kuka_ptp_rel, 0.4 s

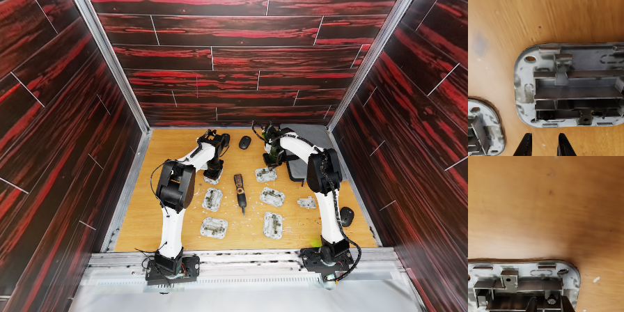R joints 19 132 110 -66 1 12, 423 -155 36, 1 1 -100, 13 -99 0, 19. L joints -24 123 96 -61 1 -92, 380 137 41, 1 -1 -100, 92 -38 2, 18. Camera -109 90 862, 60 -5 -80, -7 -100 1

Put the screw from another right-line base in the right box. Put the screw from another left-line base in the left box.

R: PTP_REL {A1 -0.09, A2 0.32, A3 -0.38, A4 0.51, A5 -0.25, A6 0.12}
R: GRIP(18.8)
L: PTP_REL {A1 0.08, A2 1.24, A3 0.10, A4 0.38, A5 -0.01, A6 0.27}
L: GRIP(19.2)
